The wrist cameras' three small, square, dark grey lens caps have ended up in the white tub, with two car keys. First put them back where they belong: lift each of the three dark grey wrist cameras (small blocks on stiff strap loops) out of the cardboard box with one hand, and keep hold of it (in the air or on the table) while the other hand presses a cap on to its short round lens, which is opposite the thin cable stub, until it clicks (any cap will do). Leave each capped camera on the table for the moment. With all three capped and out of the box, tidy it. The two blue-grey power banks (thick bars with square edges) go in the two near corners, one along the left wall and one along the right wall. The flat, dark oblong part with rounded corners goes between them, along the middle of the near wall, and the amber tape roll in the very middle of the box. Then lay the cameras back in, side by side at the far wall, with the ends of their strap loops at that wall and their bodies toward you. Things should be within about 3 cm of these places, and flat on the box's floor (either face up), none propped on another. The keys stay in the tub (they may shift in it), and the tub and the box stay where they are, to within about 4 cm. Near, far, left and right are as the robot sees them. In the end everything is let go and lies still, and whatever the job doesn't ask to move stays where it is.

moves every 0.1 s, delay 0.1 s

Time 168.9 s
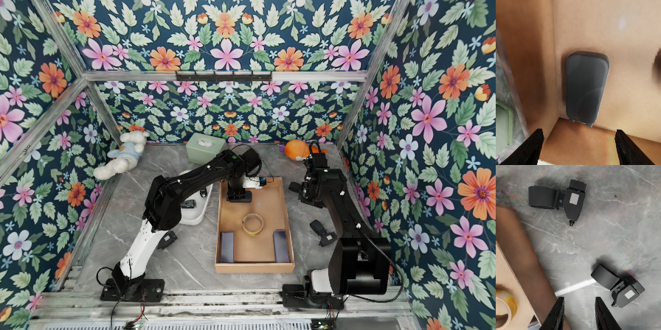C550 R560686360510596527594500465030 L489702382499597523507523403072

R510484508505502500500 L508508503501506501500
R509484508505502500500 L508508503501505501500
R506486507505501500500 L507506502501504500500
R504487506505500500500 L506504502501503500500
R502488506505500500500 L506502501
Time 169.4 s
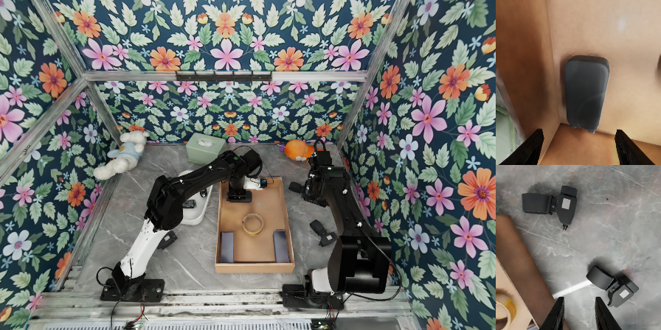C550 R563685361511596527592500462030 L490704382499597523503523403072

R502488507505500500500 L505503500
R502488507505500500500 L505503500
R502488507505500500500 L505503500
R502489506505499500500 L504503500
R501492504504499500500 L504501500
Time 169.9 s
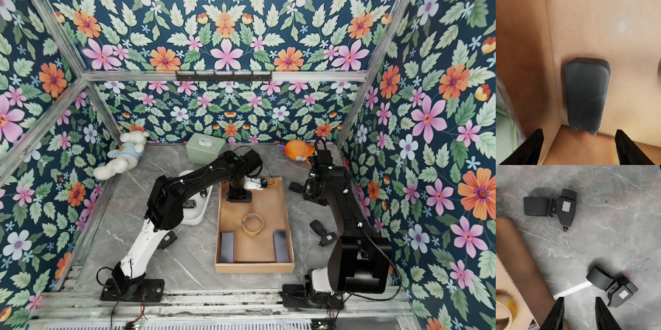C550 R563684362511595528592501462030 L491704383500597524502524403072

R500494503503499500500 L503500500
R499494503503499500500
R499495503
R499497502
hold
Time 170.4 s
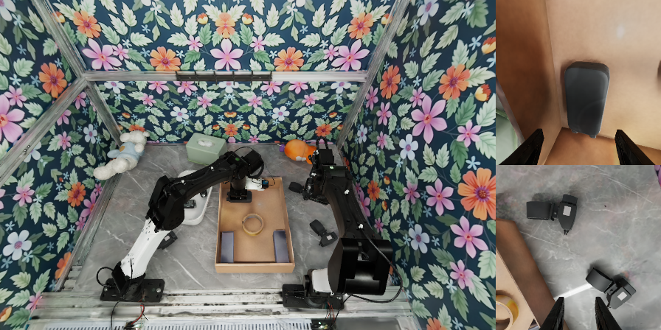C550 R563682362511595530593501462030 L492704383500597524501524403072

hold
hold
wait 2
L499509501
L499517502
L499521502
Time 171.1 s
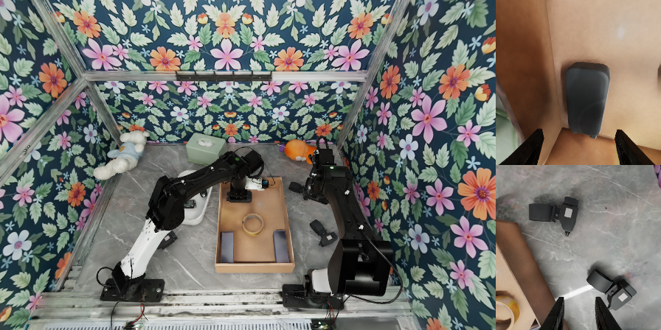C550 R563682363511594531593502462030 L492704383500597524501524403072

L497523502
L499520503
L498518502
L499517502
L497517501
